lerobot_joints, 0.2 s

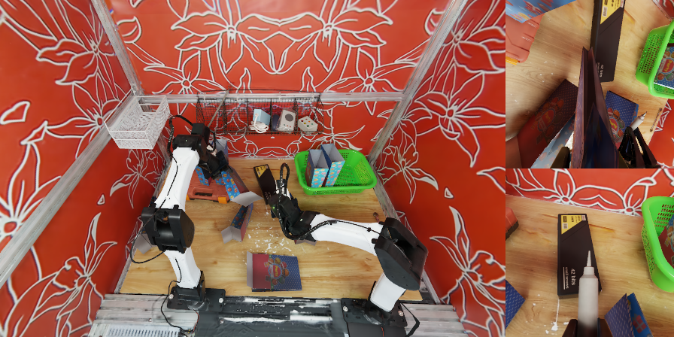R joints 56 100 64 -1 41 21, 348 10 162, 88 12 -46, 17 -98 9, 16. L joints -3 103 111 -79 25 -31, 384 223 261, 30 -44 -85, 35 -78 53, 27. Camera -151 72 881, 67 6 -74, 7 -100 -2
{"right_j1.pos": 56.1, "right_j2.pos": 100.2, "right_j3.pos": 64.1, "right_j4.pos": -1.3, "right_j5.pos": 40.9, "right_j6.pos": 20.7, "right_grip.pos": 17, "left_j1.pos": -2.5, "left_j2.pos": 102.6, "left_j3.pos": 111.1, "left_j4.pos": -78.7, "left_j5.pos": 25.0, "left_j6.pos": -31.3, "left_grip.pos": 29}

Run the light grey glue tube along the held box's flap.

{"right_j1.pos": 49.1, "right_j2.pos": 105.9, "right_j3.pos": 76.5, "right_j4.pos": -12.3, "right_j5.pos": 30.2, "right_j6.pos": 20.3, "right_grip.pos": 12, "left_j1.pos": -2.5, "left_j2.pos": 102.6, "left_j3.pos": 111.1, "left_j4.pos": -78.7, "left_j5.pos": 25.0, "left_j6.pos": -31.3, "left_grip.pos": 25}
